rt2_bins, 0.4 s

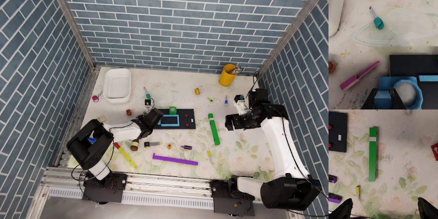R 268 -294 195, 28 6 -96, 21 -98 0, 92. L 341 132 60, 72 6 -69, 9 -100 0, 21. Camera -107 35 911, 51 2 -86, 7 -100 2

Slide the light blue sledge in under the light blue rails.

0 128 128 128 128 128 128 0 128 128 128 128 128 128 199
